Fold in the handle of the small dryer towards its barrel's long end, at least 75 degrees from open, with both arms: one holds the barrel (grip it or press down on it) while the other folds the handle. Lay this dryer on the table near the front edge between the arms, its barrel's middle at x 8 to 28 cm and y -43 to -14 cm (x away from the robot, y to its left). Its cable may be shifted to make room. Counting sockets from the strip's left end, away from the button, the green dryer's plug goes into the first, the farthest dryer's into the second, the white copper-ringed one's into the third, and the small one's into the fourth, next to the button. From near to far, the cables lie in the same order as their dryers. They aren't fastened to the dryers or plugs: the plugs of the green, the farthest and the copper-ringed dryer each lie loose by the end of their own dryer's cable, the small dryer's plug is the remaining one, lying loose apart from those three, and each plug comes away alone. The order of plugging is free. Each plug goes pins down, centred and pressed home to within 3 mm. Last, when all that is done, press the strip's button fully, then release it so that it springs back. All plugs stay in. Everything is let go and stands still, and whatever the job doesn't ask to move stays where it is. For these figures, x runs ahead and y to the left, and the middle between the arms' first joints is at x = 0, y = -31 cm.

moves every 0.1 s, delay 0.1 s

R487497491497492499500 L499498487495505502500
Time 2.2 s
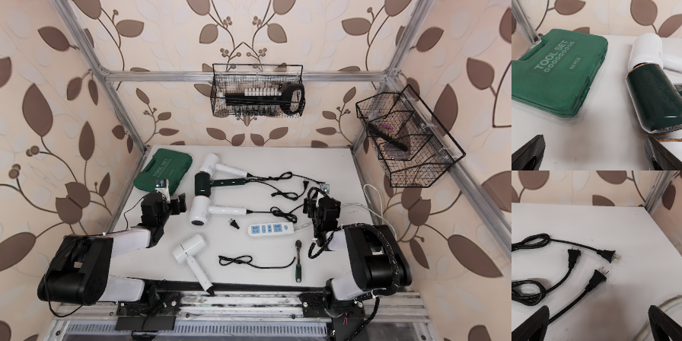C551 R565702375516543589599492486093 L413697376494546589600501506093

R473494483495485497500 L499495473489511505500
R453490468491473495488 L500491451481520508500
R436492457487464492488 L501494434473527512500
R426501447483458490485 L507505423465533514500
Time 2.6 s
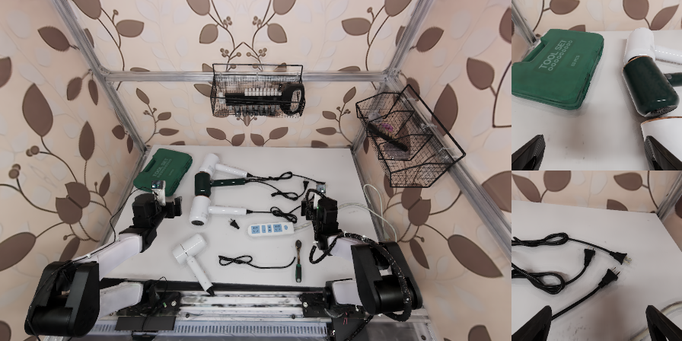C551 R557696371503543590600490501085 L411691368499551586600506497093

R424512441479456488491 L514514415460537515500
R425519439477456487487 L521525409456538514500
R427517440478457487492 L524527404455539514500
R428515440480458487491 L527527404456538514500
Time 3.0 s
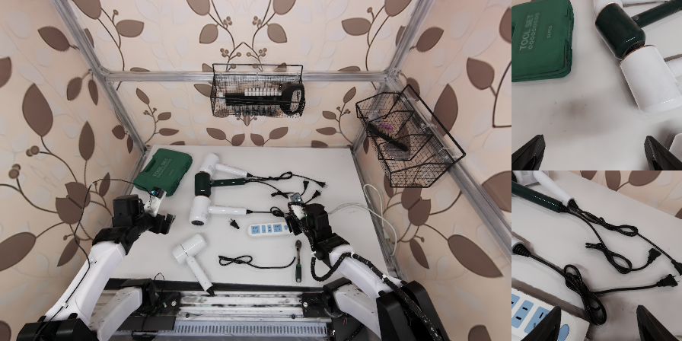C551 R532695355469556577587485547068 L413690349512575564592515465093

R430514440482459488494 L528523406458537513500
R431517441483460488492 L525520418465532512500
R433518443484461489494 L516516432471524511500
R434519445485462490492 L505509456481513508500
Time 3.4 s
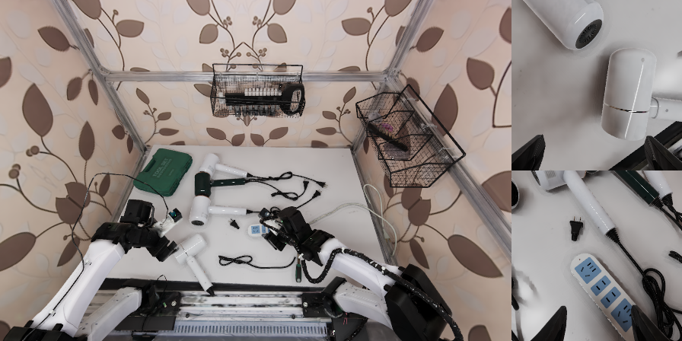C551 R507699337448572546556488582058 L423696325519594527571505430093

R434517447487463492495 L498503475489506506500
R443514454489469494494 L495499488494501504500
R452512461491474495500 L496498493497500502500
R473506476494484498500 L497497495
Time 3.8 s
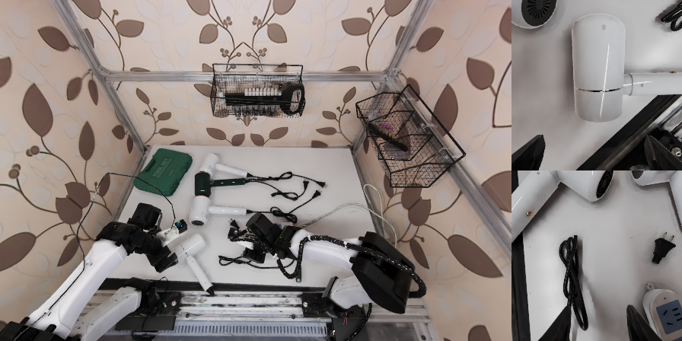C551 R486705322444582515521497598050 L424698318517597515564501423093

R487501486496491499500 L497497496
R497499493498495500500 L498497496
R498498495499497500500 L498498498
R498498496499497500500 L499499499
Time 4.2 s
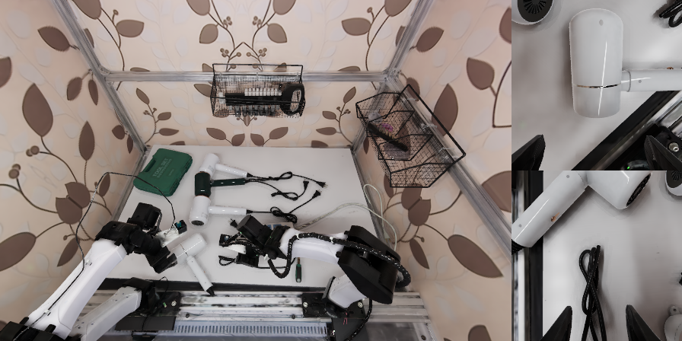C551 R482707318444583507512500599049 L424697317516598514564500423093

R498498496
R498498497
R499498498
hold
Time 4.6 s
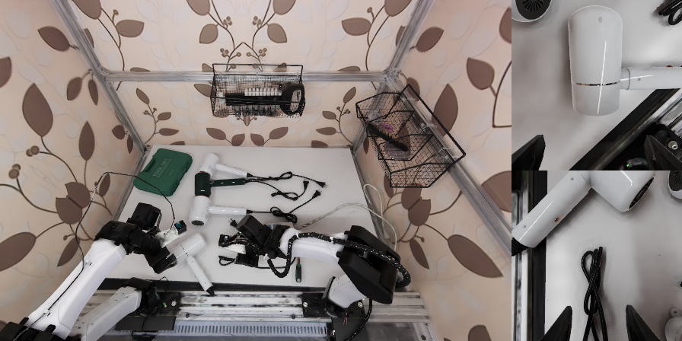C551 R481706318444582506511500599049 L423697316516598513564500423093

R501501498
hold
hold
hold
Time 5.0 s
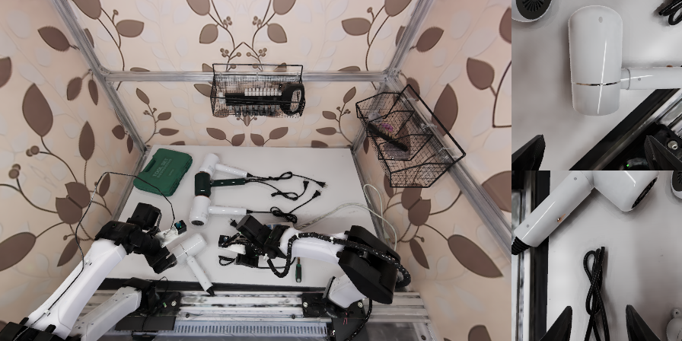C551 R481706317444583505510501600049 L423697316516598513564500423093

hold
R496510500 L502511502
R492520499 L504521503
R489529499 L506532504
R488532500 L507539504
R490528502501502501492 L507535506
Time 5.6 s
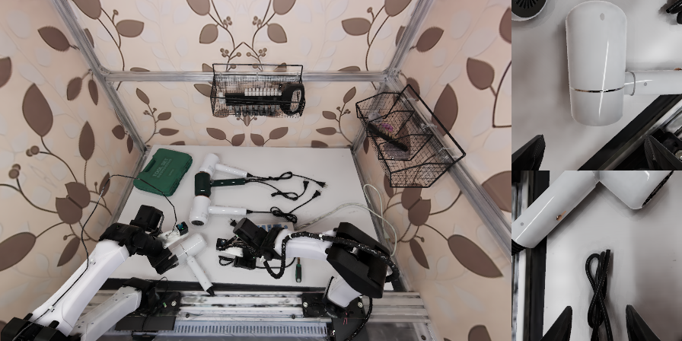C551 R479712316445583503507502600049 L424702317516598513564500423093

R489523504501503501492 L507530508
R493513505502504502460 L506525509502498500500
R496507505502504502460 L506525507
R499502505502503501478 L504519504
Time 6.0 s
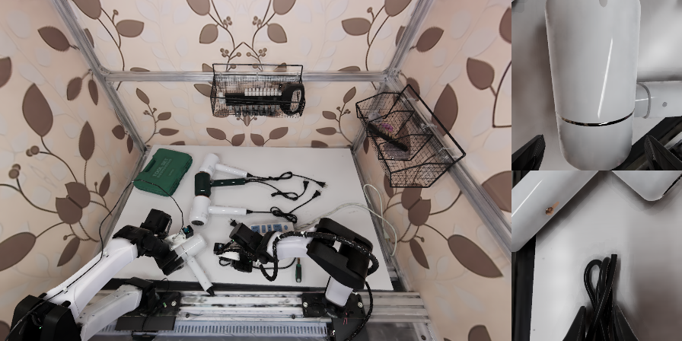C551 R476719316445584502507502600023 L425711318515598511564499423093

R500502504502503501479 L502512502
R500503504501503501479 L501506501502498499460
R500503504501503501490 L501506498500499500460
R500502504 L500506496499499500460
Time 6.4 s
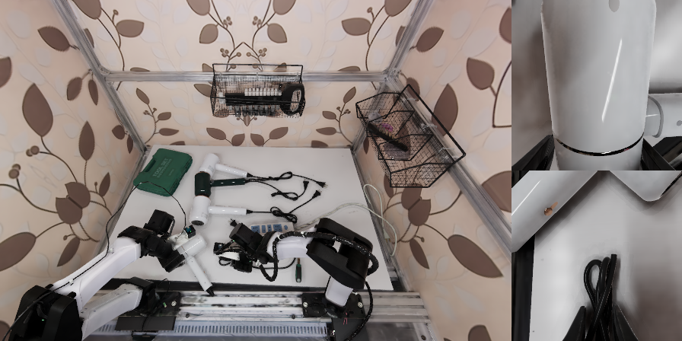C551 R476719316445583503508502600023 L426714320515598513564500423071

R500502504 L501506496499499500460
R500502503 L500506496499499500460
R500503503 L500506496499499500460
R500501494501497501490 L500506496
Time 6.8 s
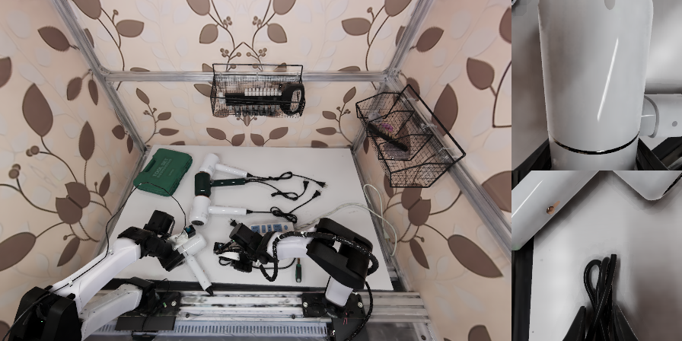C551 R476719316445583503508502600023 L426714320515598514565501424067

R500500484501493501490 L499505496
R500499475501488501490 L500504496
R501499468500485501490 L500504497
R502500474498489501519 L500504497
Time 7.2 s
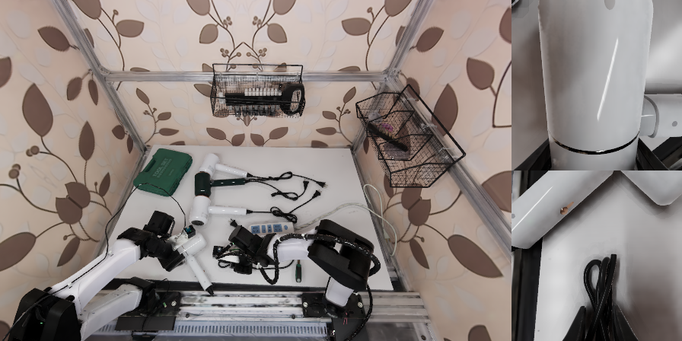C551 R475718313444583503502498600023 L426714320515598515565501424067

R504500481497493500519 L500504497
R504500488496496500516 L500504497
R503498493497497500500 L500504497
R503498494498498500500 L500504497
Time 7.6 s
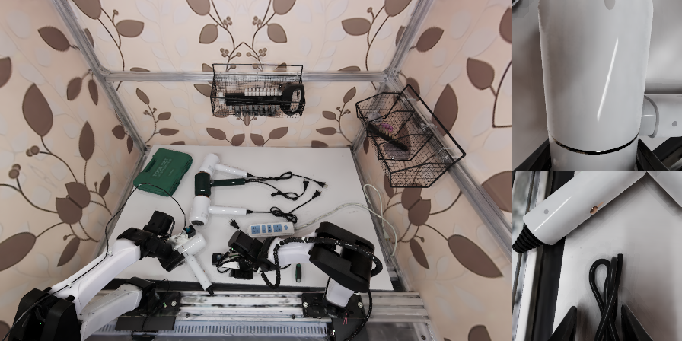C551 R475719309444583499496499600040 L426714320515598515565501424067

R503498495 L500504497
R504499496 L500494497
R503499497 L500484497
R505488498498506499500 L508475497498502500490
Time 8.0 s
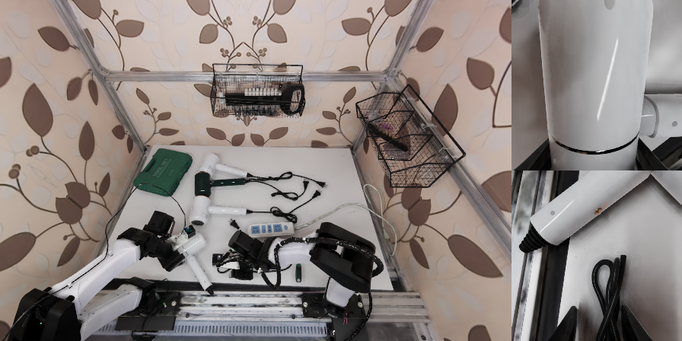C551 R476718308443582497495500600040 L426714320515598515565501424067

R506476500497513499500 L516467500498503500490
R507459501494525500500 L533469505500506499490
R508448503493535500500 L544476510501506498490
R504454503491543499500 L543485510501504498490
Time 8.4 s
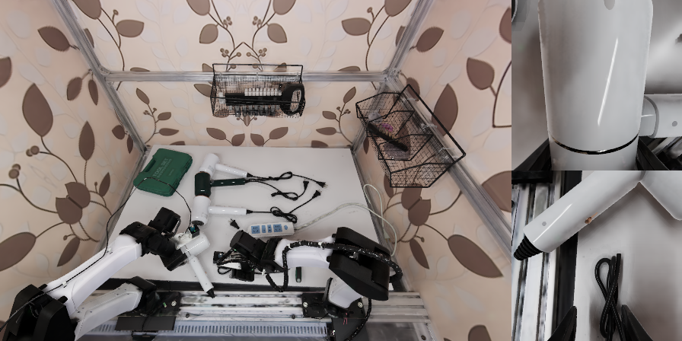C551 R477710306442582500505504600040 L432708318514599510560500420067

R499462504490548498500 L539488512502501498490
R496478503488551497492 L527487514504499496490
R495487503488553497492 L518485516506497496490
R492492503490555498488 L511485514506497495490
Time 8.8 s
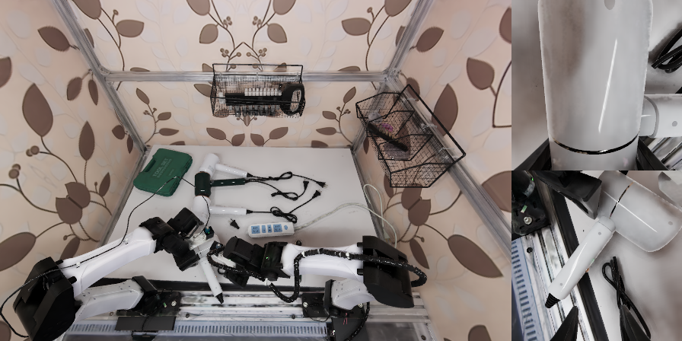C551 R475697302444582512541515590035 L441708318512599506555498416067

R490496503491556498492 L509486513505498496490
R488499503491556498488 L509486513505499496490
R487500504492556499492 L510486512505500496490
R487501503493556500489 L508488510504500496490
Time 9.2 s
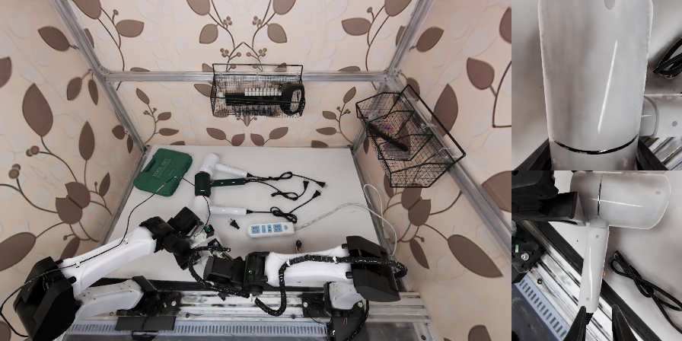C551 R470695298456586525577522561020 L442707319513599508557499418067

R488503501494556500493 L505493506503500497490
R490503499494555499492 L502497502
R491504499495555499495 L501498501
R495504501496549498492
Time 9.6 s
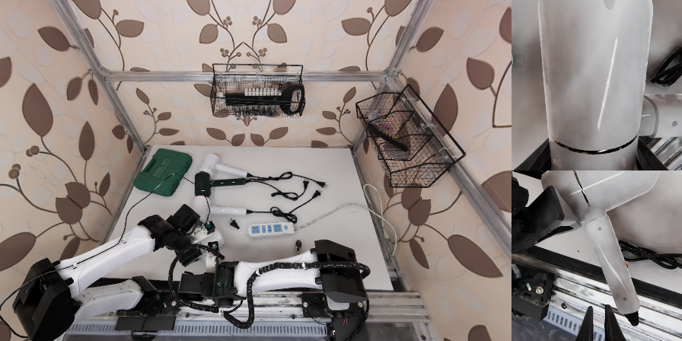C551 R462695293471590532595526515007 L443705321515598511557501418067

R499505502498543497500
R506504506501530496500
R509504508504519496500
R510503509505511496500
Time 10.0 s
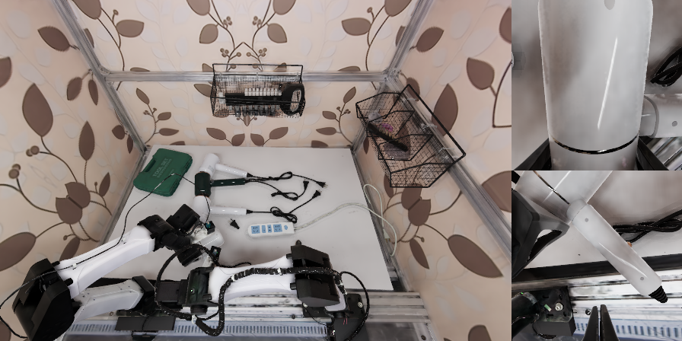C551 R458695291482593533594526479000 L443705321515598511557501418067

R506502509506507497500
R503502509506505497500
R502502509506503498500
R501502508506502498500
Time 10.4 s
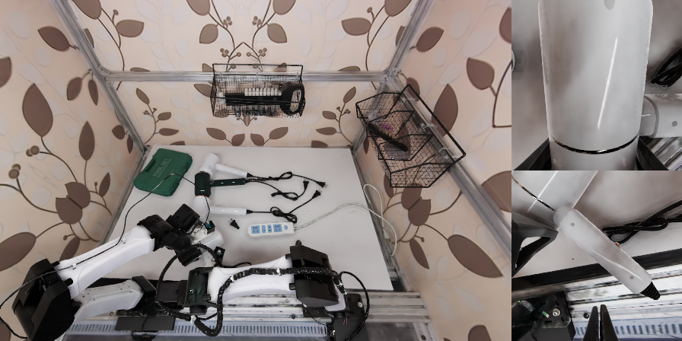C551 R460696292486593534593524473000 L443705321515598511557501418067

R501501506505501498500
R501501504503501499500
hold
hold
